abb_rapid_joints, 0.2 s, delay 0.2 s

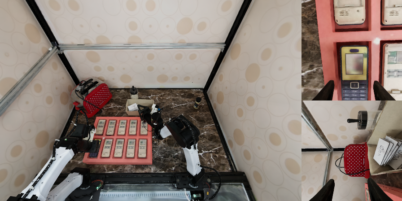R joints 36 119 49 70 -4 90, 422 14 138, 77 64 -1, -1 0 -100, 56. L joints -6 50 35 -57 -1 -3, 176 290 84, 31 -2 -95, -5 -100 0, 61. Camera -129 -55 885, 64 -1 -77, -1 -100 0
T_ROB_R: MoveAbsJ [36.0,119.1,49.1,69.7,-4.4,89.7], vmax, fine, tool0;
T_ROB_R: g_MoveTo 55.8;
T_ROB_L: MoveAbsJ [-5.5,50.4,34.9,-56.9,-1.0,-3.1], vmax, fine, tool0;
T_ROB_L: g_MoveTo 60.8;

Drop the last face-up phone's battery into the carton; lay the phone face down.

T_ROB_R: g_MoveTo 56.0;
T_ROB_L: MoveAbsJ [-6.1,51.1,32.4,-53.8,-1.3,-4.1], vmax, fine, tool0;
T_ROB_L: g_MoveTo 60.7;
